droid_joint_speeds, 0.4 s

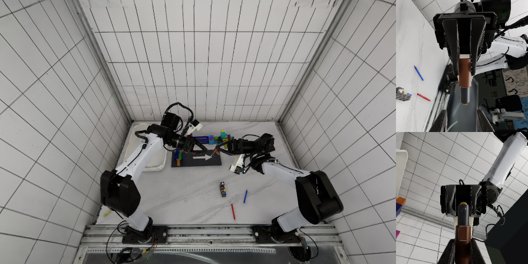R joints 19 89 48 63 -73 -97, 280 -32 318, -7 99 8, -47 -11 88, 14. L joints -20 94 88 -57 73 -3, 267 35 316, -23 -94 -26, -48 -13 87, 26. Camera -120 61 893, 65 0 -76, 0 -100 0

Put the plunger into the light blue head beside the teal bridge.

[0.00, 0.00, 0.00, 0.00, 0.00, 0.00, 1.00, -0.01, 0.01, 0.02, -0.03, -0.01, 0.01, 0.72]
